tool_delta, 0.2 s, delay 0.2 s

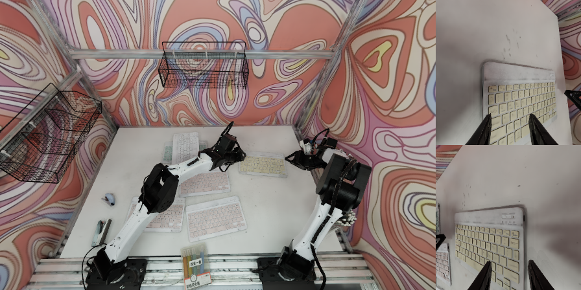R 367 749 508, -51 70 49, 78 62 -8, 42. L 117 743 532, 61 63 47, 75 -66 -8, 43. Camera 797, 0 78 63, 100 0 0

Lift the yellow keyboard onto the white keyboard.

R495498504501498501499 L500491503502499501499
